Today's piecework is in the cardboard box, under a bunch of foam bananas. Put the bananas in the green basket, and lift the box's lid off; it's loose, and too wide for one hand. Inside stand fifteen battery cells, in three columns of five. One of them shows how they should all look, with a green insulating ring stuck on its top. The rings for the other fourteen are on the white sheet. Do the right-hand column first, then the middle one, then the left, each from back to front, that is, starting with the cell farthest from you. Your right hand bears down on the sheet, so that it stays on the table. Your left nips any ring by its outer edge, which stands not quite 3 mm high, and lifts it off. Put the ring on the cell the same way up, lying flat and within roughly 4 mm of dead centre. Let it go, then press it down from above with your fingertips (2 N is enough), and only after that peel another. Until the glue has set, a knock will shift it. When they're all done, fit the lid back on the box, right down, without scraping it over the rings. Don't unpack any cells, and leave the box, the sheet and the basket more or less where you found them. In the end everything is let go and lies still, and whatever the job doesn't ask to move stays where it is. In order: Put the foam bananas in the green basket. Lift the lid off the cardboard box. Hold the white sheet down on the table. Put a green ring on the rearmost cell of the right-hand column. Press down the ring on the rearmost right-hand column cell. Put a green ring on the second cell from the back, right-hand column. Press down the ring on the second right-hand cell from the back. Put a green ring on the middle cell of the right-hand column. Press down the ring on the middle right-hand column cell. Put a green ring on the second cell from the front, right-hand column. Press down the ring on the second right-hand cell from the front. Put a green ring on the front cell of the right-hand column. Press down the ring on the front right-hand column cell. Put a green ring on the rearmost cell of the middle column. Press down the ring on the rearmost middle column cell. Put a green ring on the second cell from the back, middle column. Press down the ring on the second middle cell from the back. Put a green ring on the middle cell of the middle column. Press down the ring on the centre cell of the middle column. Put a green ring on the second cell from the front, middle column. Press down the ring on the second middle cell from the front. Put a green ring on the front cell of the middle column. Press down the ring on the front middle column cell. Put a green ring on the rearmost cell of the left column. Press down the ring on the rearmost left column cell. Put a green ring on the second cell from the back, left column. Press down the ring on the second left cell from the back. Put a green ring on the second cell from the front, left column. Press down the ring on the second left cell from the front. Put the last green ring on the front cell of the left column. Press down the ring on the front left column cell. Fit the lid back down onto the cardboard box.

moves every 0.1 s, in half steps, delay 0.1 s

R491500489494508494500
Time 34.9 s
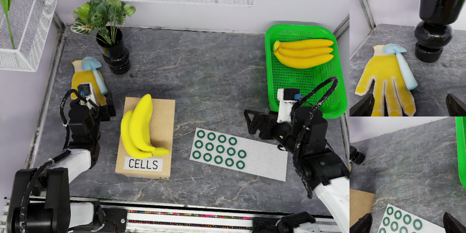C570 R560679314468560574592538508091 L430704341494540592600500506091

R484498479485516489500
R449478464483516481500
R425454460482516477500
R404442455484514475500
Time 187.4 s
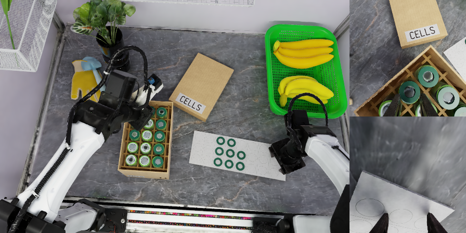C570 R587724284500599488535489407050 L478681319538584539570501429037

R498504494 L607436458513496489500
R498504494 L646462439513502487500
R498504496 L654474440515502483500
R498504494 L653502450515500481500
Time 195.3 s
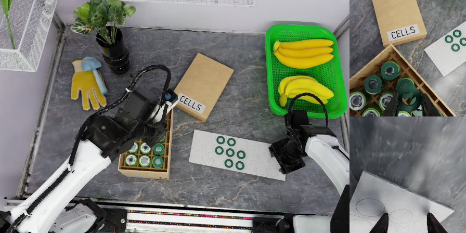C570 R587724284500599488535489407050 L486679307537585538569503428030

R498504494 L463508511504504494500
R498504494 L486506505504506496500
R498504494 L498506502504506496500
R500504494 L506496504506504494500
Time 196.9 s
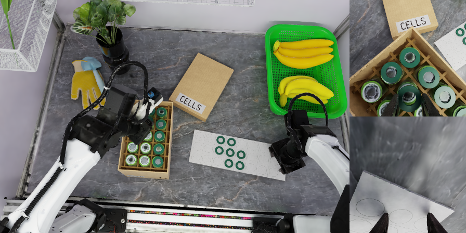C570 R587724284500599488535489407050 L478683309538585537569501428030

R498504494
R500504494 L500508500498500502500
R500504494 L498514500496498504500
R498504494 L498514500
R498504494 L496520502494498504500
R500504494 L494526502492498505500
R500504494 L494530502490498507500
R498504494 L498530500490498507500
R498504494 L498526500492498505500
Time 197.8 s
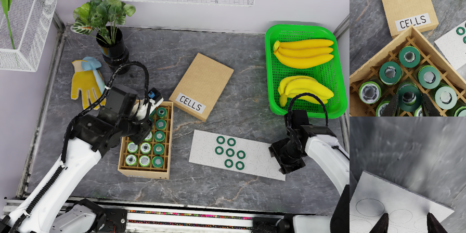C570 R587724284500599488535489407050 L478685309537586536569500428030

R498504494 L496524500492498505500
R500504494 L494526500492498505500
R500504494 L496524500492498505500
R498504494 L496522500492498505500
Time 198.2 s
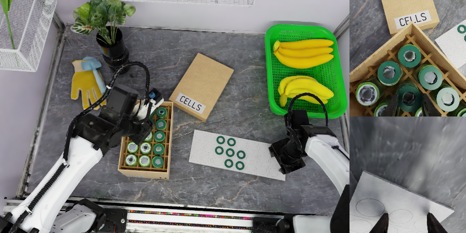C570 R587724284500599488535489407050 L478686309537586534569499428029

R498504494 L496518500494498504500
R500504494 L496516500494498504500
R498504494 L496516500494498504500
R498504494 L496514500494498504500
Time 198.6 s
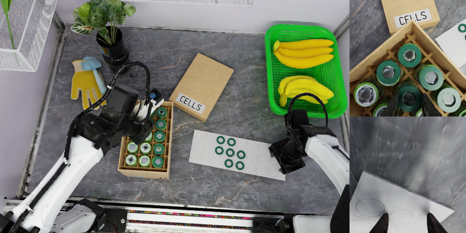C570 R587724284500599488535489407050 L478686309537587534569499428029

R498504494 L496514500
R498504494 L496508500
R500504494 L496504498
R500504494 L496502498
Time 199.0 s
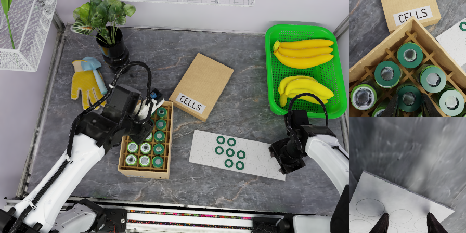C570 R587724284500599488535489407050 L478688309536588533569499428029

R498504494 L496502498
R498504494 L496502498
R498504494 L496502498
R498504494 L498502498
R500504494
R500504494
R498504494
R498504494
R498504494
R498504494 L502492506504500498500
R500504494 L507482514510500493500
R500504494 L507482514510500493514
R500504494 L507482512510500495507
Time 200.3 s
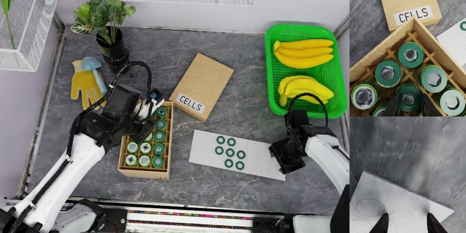C570 R587724284500599488535489407050 L478688309535588533569499428032

R498504494 L507484512508500495500
R498504494 L507482512508500493500
R498504494 L509482511508500493500
R498504494 L509482511510500493500
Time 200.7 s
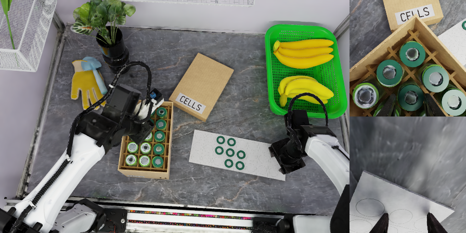C570 R587724284500599488535489407050 L477688310534588533570500428037

R498504494 L509482511508500493500
R498504494 L509452509517502489500
R498504494 L506424506525502486500
R498504494 L504428502523502486500
R500504494 L504444502517502491500
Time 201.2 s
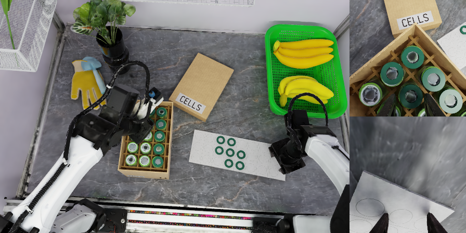C570 R587724284500599488535489407050 L478683310537585538570502428037

R498504494 L504474500508502495480
R498504494 L504492500502502498480
R498504494 L502494500502502498489
R498504494 L502494500
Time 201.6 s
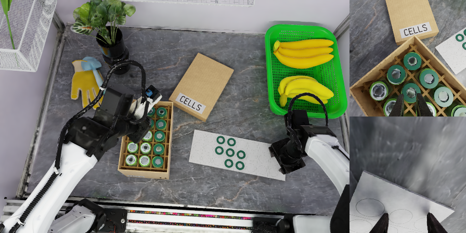C570 R587724284500599488535489407050 L478679310539582542570503429017

R500504494 L504494500
R498504494 L502496500
R498504494 L502512498496502500500
R500504494 L500530494490500505500
R498504494 L498544494485500507500
R498504494 L495556492481500509500
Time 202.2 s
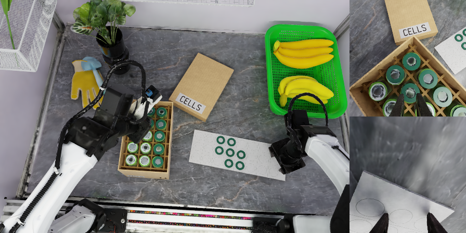C570 R587724284500599488535489407050 L478680310539582541570503428017

R498504494 L495556492481500509500
R498504494 L495546490485500507500
R500504494 L493540488486500507500
R498504494 L493538486488500507500
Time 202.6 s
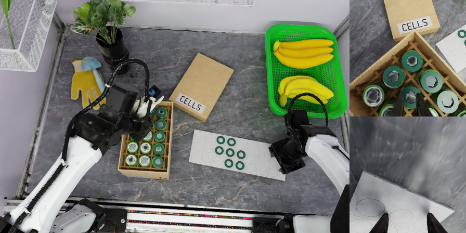C570 R587724284500599488535489407050 L479683311537585538570501428017

R498504494 L493540486486500507500
R498504494 L491542485486500507500
R498504494 L493540486486500507500
R498504494 L493536486488500507500
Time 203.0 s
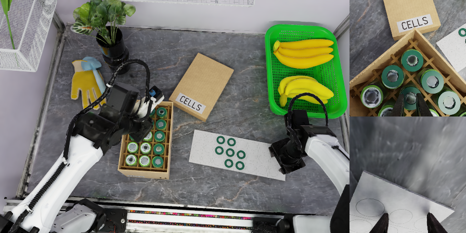C570 R587724284500599488535489407050 L478685311537586536570500428017

R498504494 L493532486488500505500
R498504494 L493530486490500505500
R498504494 L493530486490500505500
R498504494 L493530486490500505500
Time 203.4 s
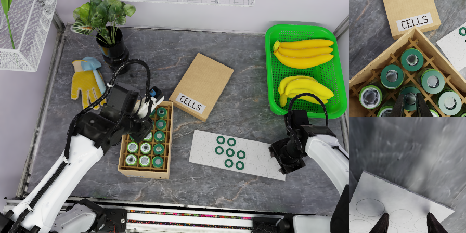C570 R587724284500599488535489407050 L478685311537586536570500428017

R498504494 L493524488492500505500
R500504494 L495516492494500502500
R498504494 L496512494
R498504494 L496512494
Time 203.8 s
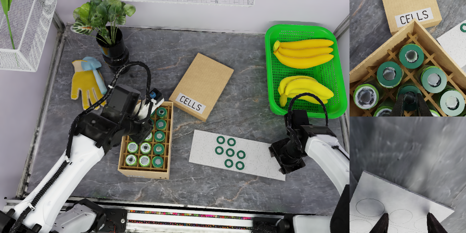C570 R587724284500599488535489407050 L478687310536587534570499428017

R498504494 L496512494
R498504494 L496510494
R498504494 L496510494
R498504494 L500486500504500498500
R498504494 L507460508514500493500
R500504494 L504440506519500491500
R498504494 L502422504525500488500
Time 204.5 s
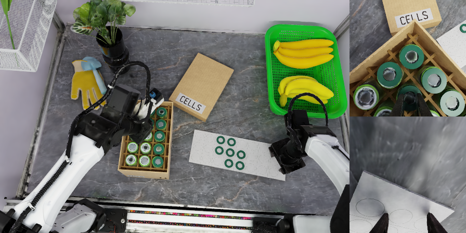C570 R587724284500599488535489407050 L478687310536587534570499428017

R498504494 L504408500523498488521
R498504494 L506402500517494491521
R498504494 L562414499515496491511
R498504494 L616428499517498489500
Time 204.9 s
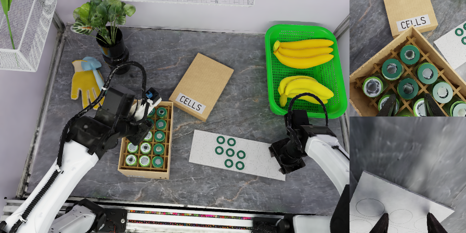C570 R587724284500599488535489407050 L478680308538584538570500429037

R498504494 L664464490515506487500
R498504494 L674488495515506483500
R498504494 L669508503517502481500
R498504494 L667516507518502477500
